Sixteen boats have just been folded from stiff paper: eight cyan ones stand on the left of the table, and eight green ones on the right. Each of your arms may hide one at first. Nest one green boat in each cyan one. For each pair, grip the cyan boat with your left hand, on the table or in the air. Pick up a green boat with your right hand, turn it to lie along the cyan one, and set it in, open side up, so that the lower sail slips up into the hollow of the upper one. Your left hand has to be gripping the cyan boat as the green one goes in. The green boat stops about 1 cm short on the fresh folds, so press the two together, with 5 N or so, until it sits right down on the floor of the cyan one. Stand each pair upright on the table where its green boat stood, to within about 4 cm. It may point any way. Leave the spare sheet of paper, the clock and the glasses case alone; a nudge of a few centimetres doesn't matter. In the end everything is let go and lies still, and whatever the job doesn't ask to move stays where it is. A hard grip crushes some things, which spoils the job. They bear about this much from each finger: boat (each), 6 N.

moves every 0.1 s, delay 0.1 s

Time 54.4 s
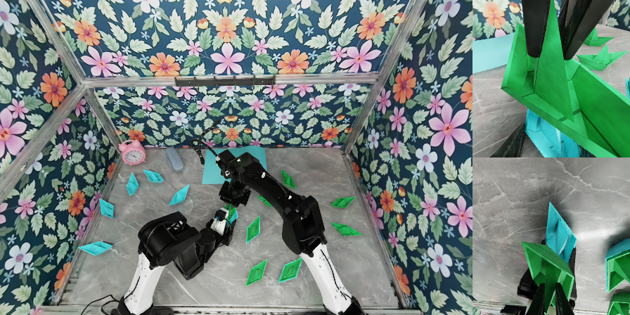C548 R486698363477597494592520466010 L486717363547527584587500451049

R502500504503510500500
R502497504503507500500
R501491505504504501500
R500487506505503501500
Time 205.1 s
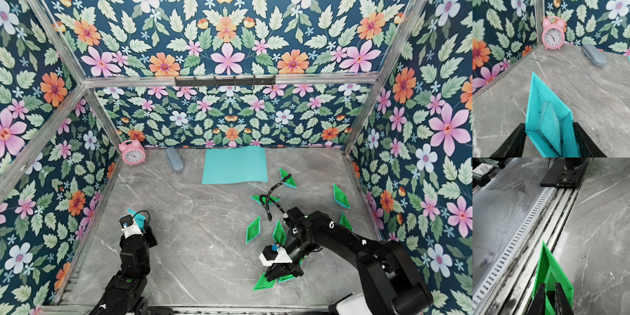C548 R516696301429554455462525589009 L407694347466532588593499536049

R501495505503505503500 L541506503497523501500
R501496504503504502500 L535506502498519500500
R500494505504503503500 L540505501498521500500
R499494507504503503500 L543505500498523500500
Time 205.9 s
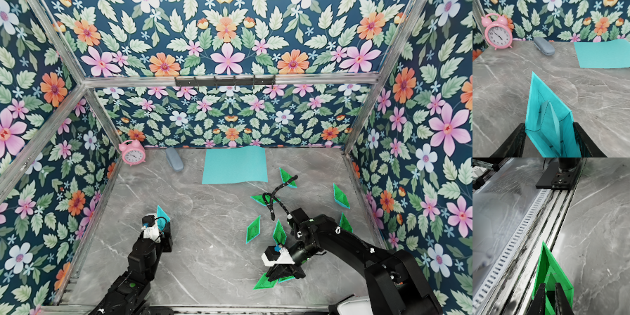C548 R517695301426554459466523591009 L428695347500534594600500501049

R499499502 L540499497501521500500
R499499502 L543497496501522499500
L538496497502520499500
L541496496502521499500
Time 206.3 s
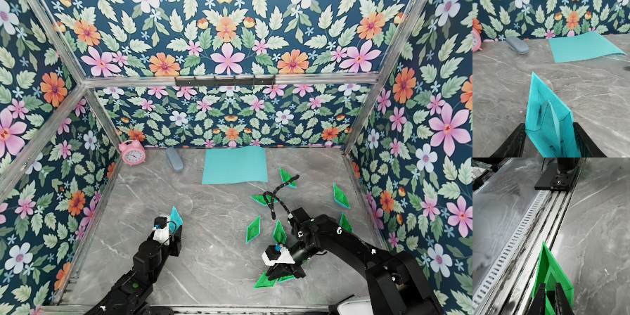C548 R517695302426554460467522592009 L439696345518536592598500481049

L545492495503523498500
L539491496503520498500
L542489494504522498500
L546486493505524497500
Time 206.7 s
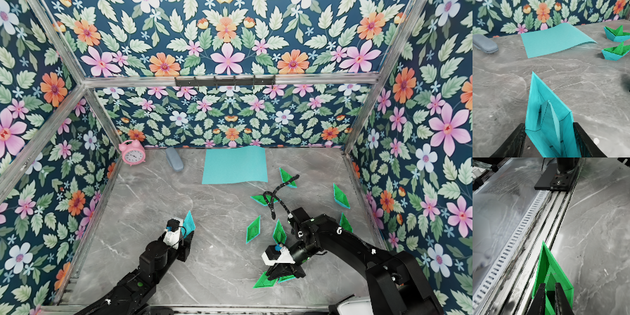C548 R516695302426554460467522592009 L449699342533539586593500464049

L541484495505520496500
L544481493506522496500
L547480492506524496500
L541480493506521496500
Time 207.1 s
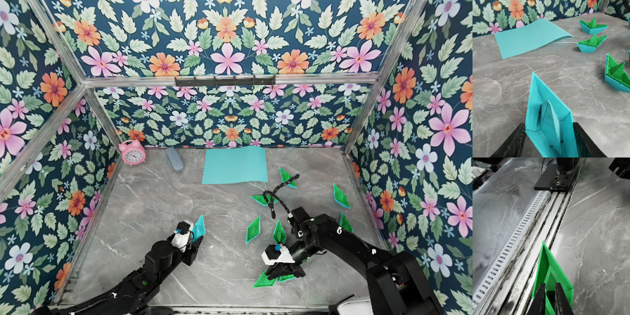C548 R516694302426554460467522592009 L459700339548540578585500448049

L543482491505523495500
L546482487505525495500
L541483489505521495500
L543482486505523495500
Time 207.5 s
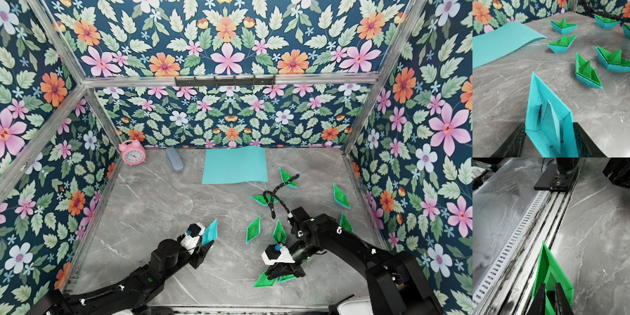C548 R516694302426554460467522592009 L470700336562541567573499432049

L545482484505525495500
L537484487505521496500
L539485484505523495500
L542486480504525495500
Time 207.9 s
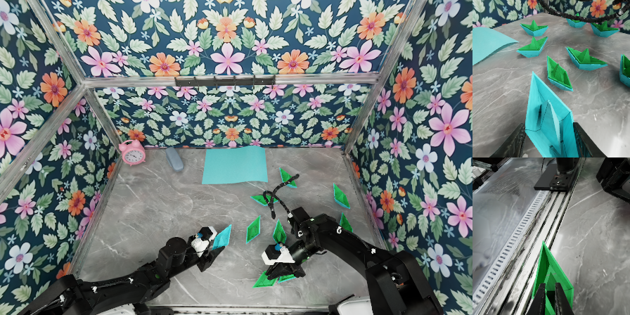C548 R516695302426554460466522592009 L479699331574540554559499420049

L536487483504522495500
L538488481504524495500
L539491477504526495500
L533492481504521496500
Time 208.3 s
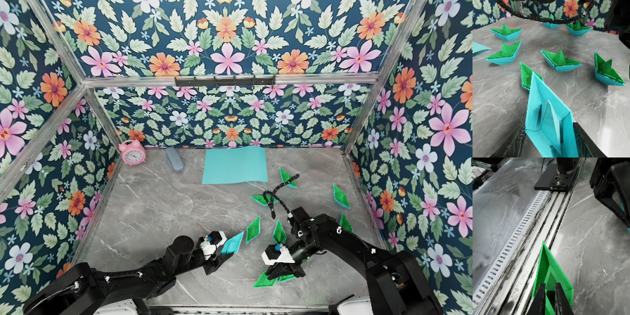C548 R516695302426554460466522592009 L488700326583540539543498410049

L533498479504522495500
L532504478504523494500
L531507480504522495500
L526509482504519494500
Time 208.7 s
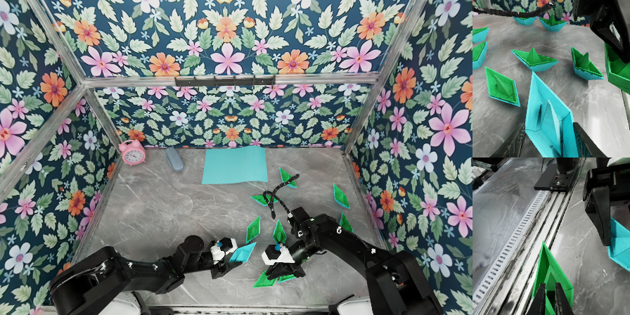C548 R516695302426554460466522592009 L496705320588541522526497404049

L522505487506516492500
L519508490505513492500
L517506491505512492500
L516500493505510492500
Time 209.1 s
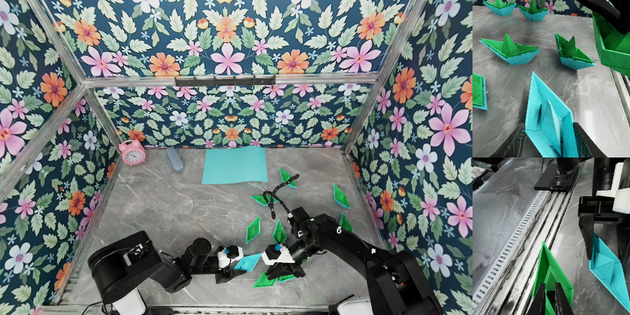C548 R516695302426554460466522592009 L500713316590542512515496401049

L514493495506509492500
L511493496505507492500
L509497496504506494500
L507502495503506495500
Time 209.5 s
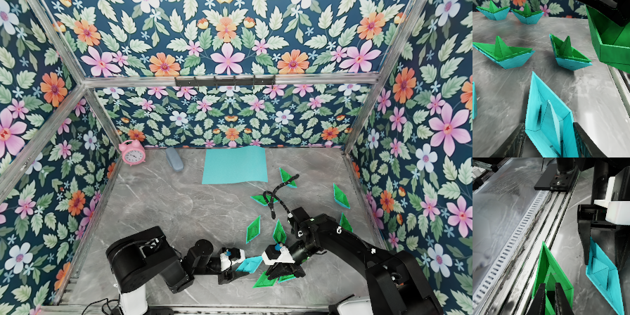C548 R516695302426554460466522592009 L502715316592539510512498401049

L507502495502506496500
L507501495502506495500
L506504495502505496500
L505504494501505497500
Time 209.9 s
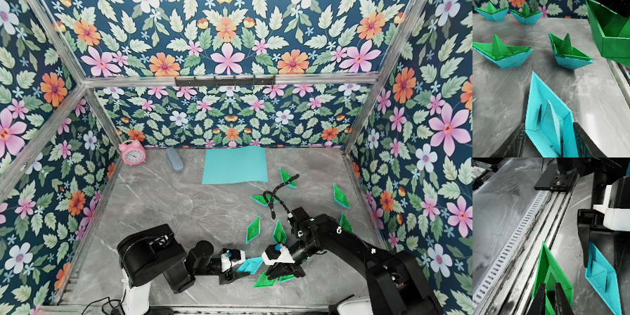C548 R516695302426554460466522592009 L503716316593537509510499401049

L504503494501505498500
L503503494500505499500
L502503494500505500500
L502503494500505500500
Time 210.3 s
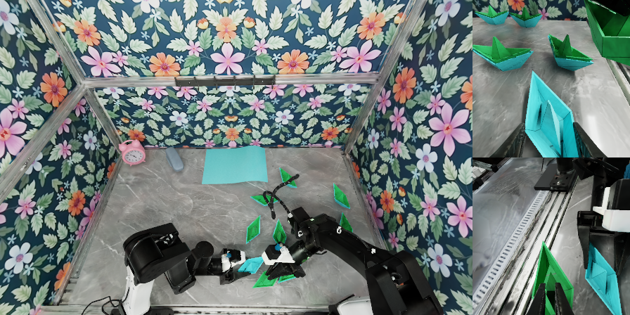C548 R516695302426554460466522592009 L503717316593535509510500400049

L502503494499504500500
L502503494499504500500
L501503495
L500503496
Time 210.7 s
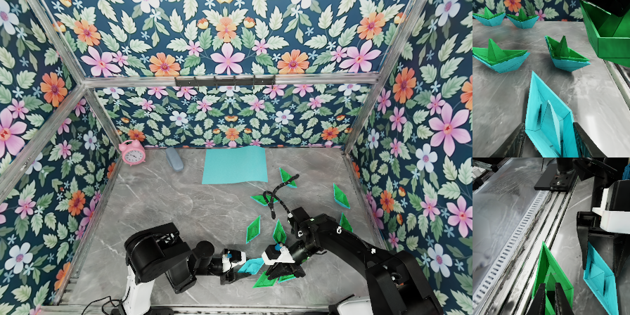C548 R516695302426554460466522592009 L504717315594534507507500400049

L499503497
L499503498
L499503499
L499503499
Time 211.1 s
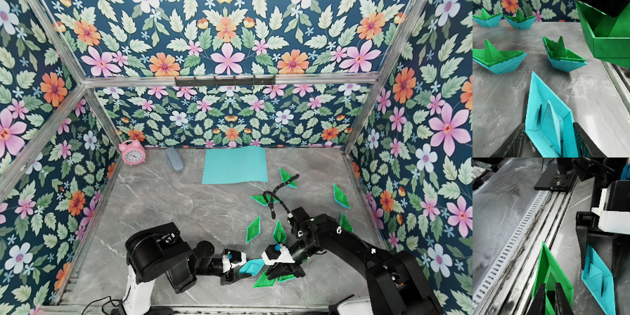C548 R516695302426554460466522592009 L504717315594534505506500400049

L499503499
L499503499
L499503499
L498503500
L499503500
L498503500
L498503499
L499502499
R494500510 L499502499
R488500520 L498502500
R484499527501502500500 L498502500
R483500527501503501500 L498502499
R488500519501503501500 L499502499
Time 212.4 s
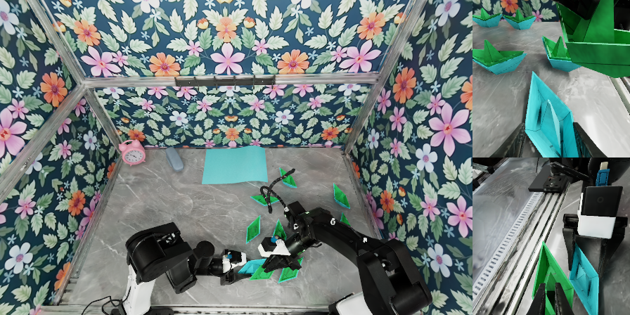C548 R514694308425554461468522592009 L504717315594534505505500400049

R488500516501503501500 L499502499
R488499514501503501500 L499502500
R489499512501503501500 L499502499
R488500510501503501500 L499502499
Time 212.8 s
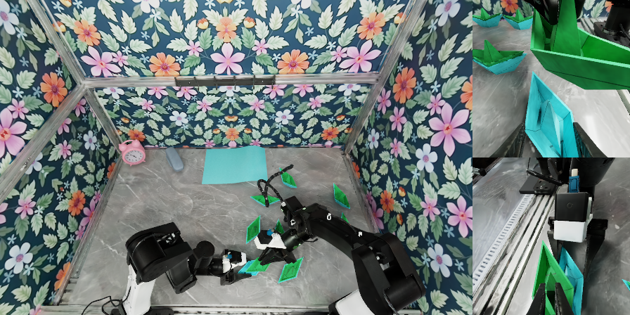C548 R511695313424554463471522593009 L504717315594534505505500400049

R488501508501504501500 L499502500
R490501506 L499502500
R490502504500503501500
R490503501500503501500
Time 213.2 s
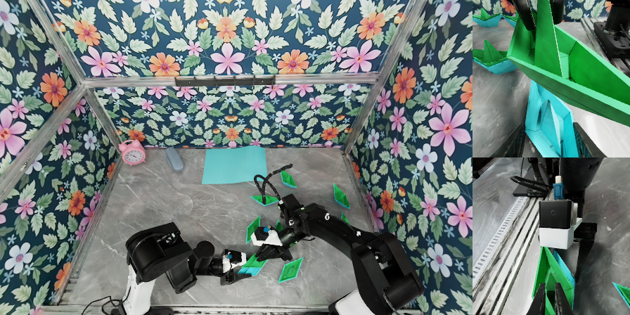C548 R509695316423554466474521594009 L504717315594534505505500400049

R490504499
R490505498
R491503499
R493502499
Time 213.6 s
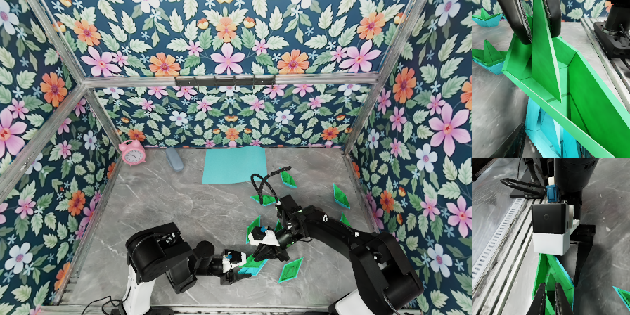C548 R507696316422554467476523594009 L504717315594534505505500400049

R496502499
R497502499
R498502498
R498501498
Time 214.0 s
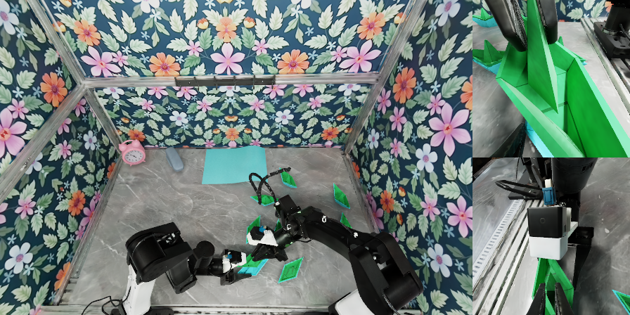C548 R506696316422554468476522595009 L504717315594534505505500400049

hold
hold
hold
hold
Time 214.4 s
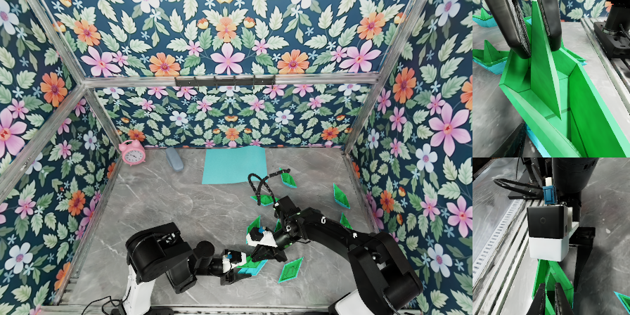C548 R505697316422554468476522595009 L504717315594534505505500400049

hold
R500504499
R500508499
R500513499
R500515501
